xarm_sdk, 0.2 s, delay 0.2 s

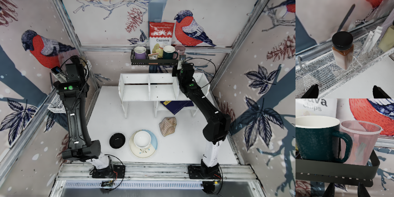R 589 -142 397, 100 5 -4, 5 -100 7, 29. L 317 481 427, 43 74 -52, 86 -51 -1, 72. Camera -115 60 889, 63 0 -78, 1 -100 0
right.set_servo_cartesian([588.9, -142.1, 396.5, 117.0, -85.4, 65.8])
right.set_gripper_position(250)
left.set_servo_cartesian([317.4, 480.6, 426.9, -179.4, -58.7, 58.8])
left.set_gripper_position(613)

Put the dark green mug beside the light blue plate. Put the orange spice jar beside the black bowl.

right.set_servo_cartesian([587.5, -145.7, 432.7, 9.4, -85.2, 172.7])
right.set_gripper_position(253)
left.set_servo_cartesian([321.4, 485.4, 436.7, -178.4, -61.2, 58.2])
left.set_gripper_position(618)
